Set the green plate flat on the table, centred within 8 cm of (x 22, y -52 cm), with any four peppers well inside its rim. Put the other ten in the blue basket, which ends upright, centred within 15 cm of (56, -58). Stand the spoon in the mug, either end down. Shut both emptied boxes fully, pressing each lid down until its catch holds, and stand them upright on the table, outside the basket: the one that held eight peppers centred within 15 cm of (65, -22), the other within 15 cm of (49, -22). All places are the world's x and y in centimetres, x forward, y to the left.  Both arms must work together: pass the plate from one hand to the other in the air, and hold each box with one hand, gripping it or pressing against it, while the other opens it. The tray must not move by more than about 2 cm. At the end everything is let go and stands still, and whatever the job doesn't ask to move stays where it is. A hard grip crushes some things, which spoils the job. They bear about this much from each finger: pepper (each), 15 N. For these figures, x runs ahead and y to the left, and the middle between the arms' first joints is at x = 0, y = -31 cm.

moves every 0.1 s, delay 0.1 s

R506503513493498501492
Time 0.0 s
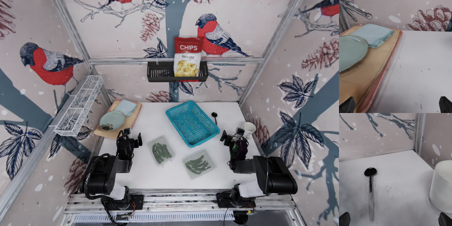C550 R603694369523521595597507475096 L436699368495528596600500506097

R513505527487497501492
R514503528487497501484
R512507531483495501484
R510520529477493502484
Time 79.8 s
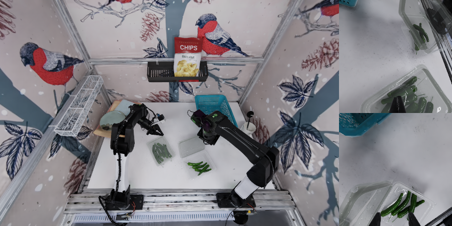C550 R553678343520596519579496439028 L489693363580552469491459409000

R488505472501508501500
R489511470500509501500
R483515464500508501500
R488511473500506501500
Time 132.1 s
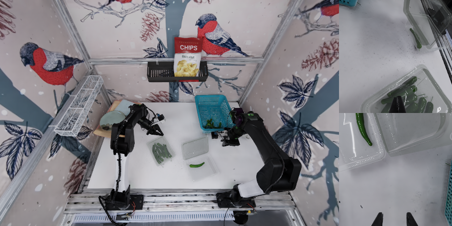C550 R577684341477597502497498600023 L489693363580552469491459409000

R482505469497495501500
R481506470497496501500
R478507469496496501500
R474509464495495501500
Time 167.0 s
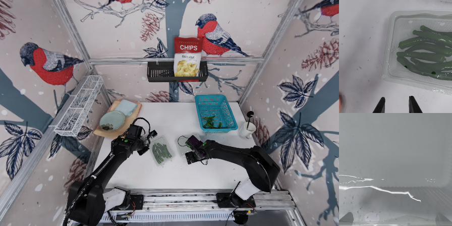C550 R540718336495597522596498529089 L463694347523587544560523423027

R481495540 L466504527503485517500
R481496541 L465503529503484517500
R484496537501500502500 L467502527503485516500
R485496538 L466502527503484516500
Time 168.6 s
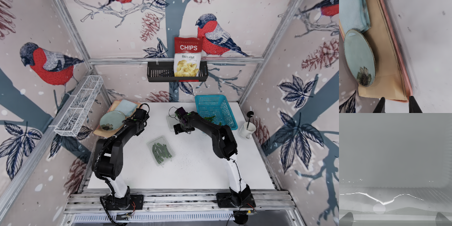C550 R522717387493596526597500525089 L434698381456577546563563455027

R505481482496500498500 L461504524504482519500
R505478476497499499500 L466502521504484517500
R502476483 L465505518504484517500
R497477493 L467505514504485517500
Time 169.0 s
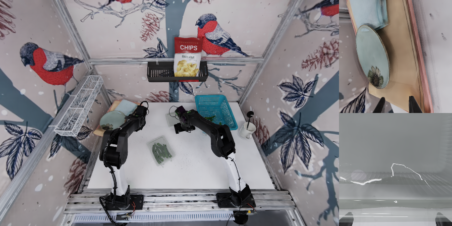C550 R525717385496597522597498525089 L427700390441569542559572464027

R495484496 L468506515504485516500
R495489496 L472505511503487514500
R495489496 L476506505502489511500
R495489497 L479506500502492509500
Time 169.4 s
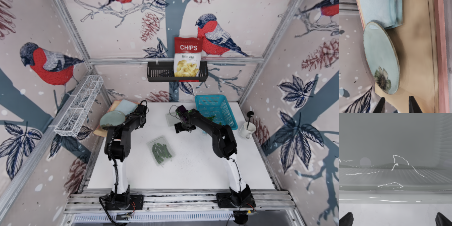C550 R525715385496597523597498525089 L420703396431561538554579471027

R495489497 L482508498501493507500
R495490497 L483509497501494506500
R496493498 L485511496500495506500
R498498499 L486511496499495506500
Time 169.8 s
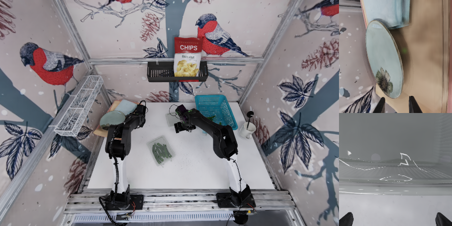C550 R524712384495597524597499526089 L418705398428559537553581475027

L486512495498495506500
R501502501 L485514494497495506500
R501502501 L486510494498496506500
R501502501 L488505494499496506500
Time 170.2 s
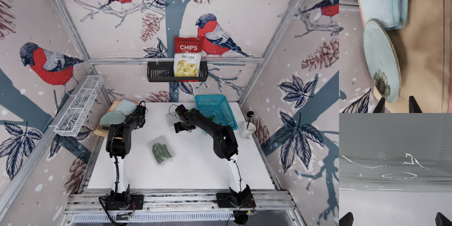C550 R524711384494597524597499526089 L417708399428558537553581475028

R501502501 L489503494499496506500
L490504492498496506500
L490504491497496506500
L490505491497496505500
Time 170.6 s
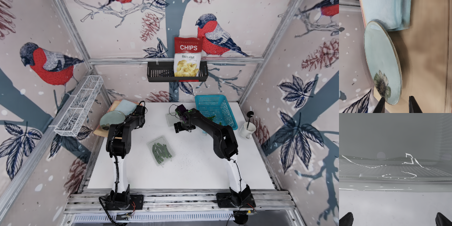C550 R524711384494597524597499526089 L416707399427557537553582477028

L491505492497497504500
L494505493497498503500
L496504494498498502500
L499504495
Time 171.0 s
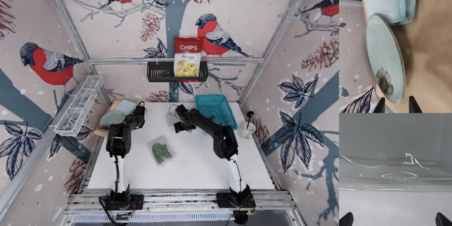C550 R524711384494597524597499526089 L414708398424555534550584477028

L500504496
L501503497
L501501498
hold
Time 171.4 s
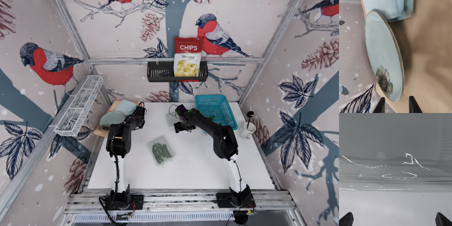C550 R524711384494597524597499526089 L413708397423555533549584476028

hold
hold
hold
hold
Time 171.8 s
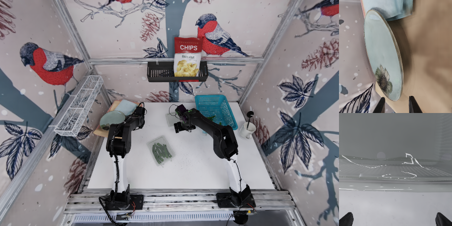C550 R524711384494597524597499526089 L413709397423555533550584477028

L492507504
L484515506
L480518509
L480517510
L485512513501503499500
L489509514502504499500
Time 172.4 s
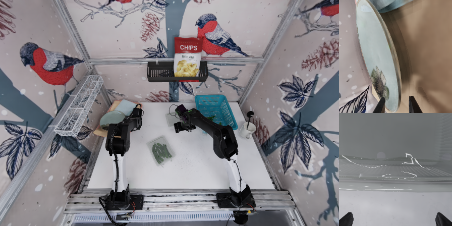C550 R524711384494597524597499526089 L407714397422555530549584477028

L494506512502504499492
L498504509501503498492
L500502508501503498485
L501501508501503498487
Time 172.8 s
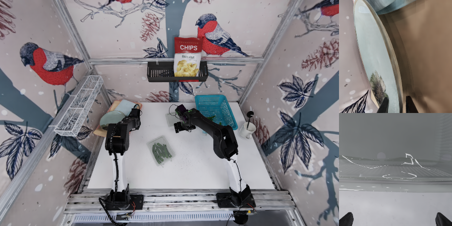C550 R524711384494597524597500526089 L405716398422554531549584477018

L501501507501503498489
L500500507501502499493
L500497506
L500498505
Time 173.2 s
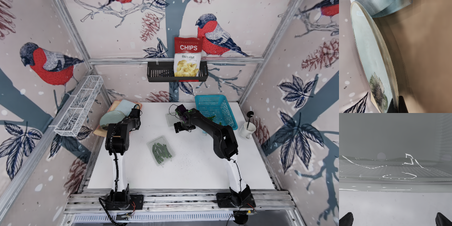C550 R524711384494597524597500526089 L405716399423555532549584475003

L500499505
L500499505
L500499505
L501499504
L501499503
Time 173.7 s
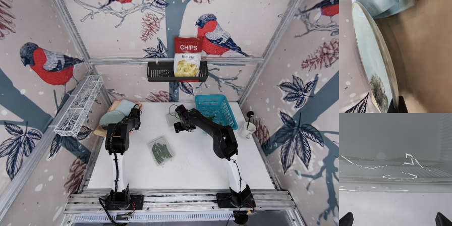C550 R524712384494597524597499526089 L404716399423554532549584475003

L501488502502500501498
L501476502503500503498
L506465494503504504498
L512455486504507504498
L513451484504507504498
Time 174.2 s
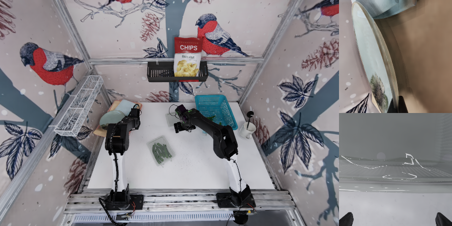C550 R524712384494597524597499526089 L405715398424555533549583473003

L514443481506508505497
L515437481508508506498
L515432476509509507498
L509438486510505507498
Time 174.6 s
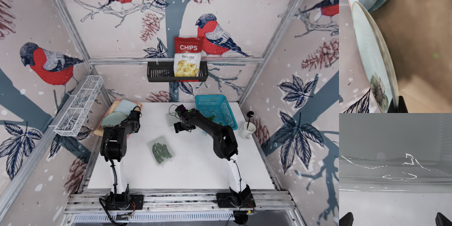C550 R524712384494597524597499526089 L411709389430560540548580463003

L508438487511505507498
L510441483511506507498
L513441473509508507498
L509446482509506507498
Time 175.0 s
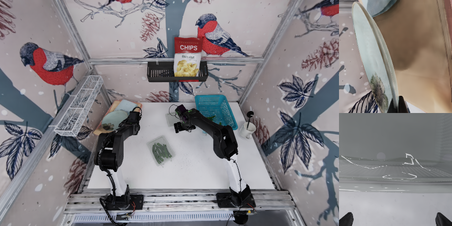C550 R524712384494597524597499526089 L415701384434559546545581461003

R502489491498501503492 L512446484510507506498
R504479482497501506492 L515451480509508506498
R505468475497501509484 L520454470508510506498
R503457478498501514484 L527457470509512505498
